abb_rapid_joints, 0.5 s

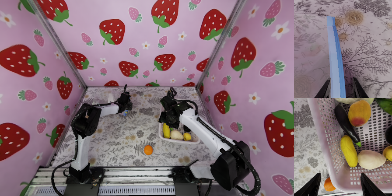R joints 26 82 69 -64 2 45, 266 -185 161, 23 5 -97, -33 -94 -12, 71. L joints -24 128 82 -3 -11 -12, 511 107 17, 65 -9 -76, -15 -99 -1, 34. Camera -51 -55 796, 64 0 -77, -1 -100 0
T_ROB_R: MoveAbsJ [26.4,82.0,69.0,-64.0,2.1,45.3], vmax, fine, tool0;
T_ROB_R: g_MoveTo 71.2;
T_ROB_L: MoveAbsJ [-23.7,127.9,81.6,-3.5,-11.4,-12.1], vmax, fine, tool0;
T_ROB_L: g_MoveTo 34.3;

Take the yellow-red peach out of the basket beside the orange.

T_ROB_R: MoveAbsJ [15.7,85.2,69.2,-54.9,3.1,50.7], vmax, fine, tool0;
T_ROB_R: g_MoveTo 76.8;
T_ROB_L: g_MoveTo 34.5;
